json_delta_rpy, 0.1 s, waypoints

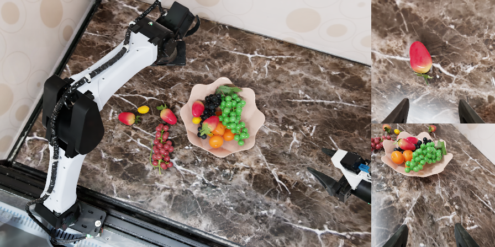R 340 -280 151, 39 75 -53, 92 -37 14, 57. L 533 197 83, 38 12 -92, 34 -94 2, 58. Camera 156 14 748, 27 9 -96, 33 -94 0

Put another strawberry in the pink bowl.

{"right": {"position": {"x": 0.1, "y": 0.2, "z": 0.0}, "rotation": {"roll": 0.3, "pitch": 0.0, "yaw": 0.1}}, "left": {"position": {"x": 20.6, "y": 22.9, "z": 5.6}, "rotation": {"roll": 1.3, "pitch": -2.2, "yaw": 4.7}, "grip": 0.63}}
